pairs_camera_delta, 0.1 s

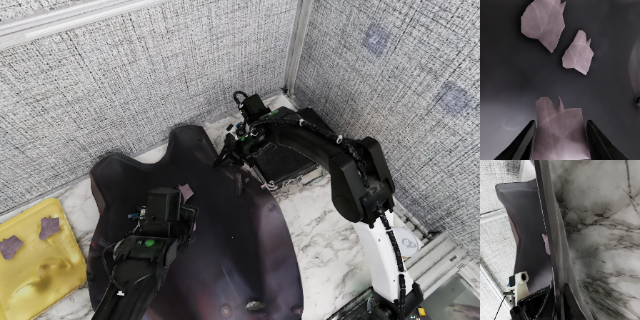R -63 16 747, -78 52 35, 61 50 62, 8. L -138 151 679, 8 -3 100, 26 -97 -5, 51. Camera 752, -1 -53 -85

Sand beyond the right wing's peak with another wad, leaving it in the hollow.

R: position x=+0 y=+0 z=+0 rotation rx=+0.0 ry=+0.1 rz=+0.0 grip=-6 | L: position x=+6 y=+3 z=+8 rotation rx=+0.1 ry=+0.2 rz=-0.6 grip=-41
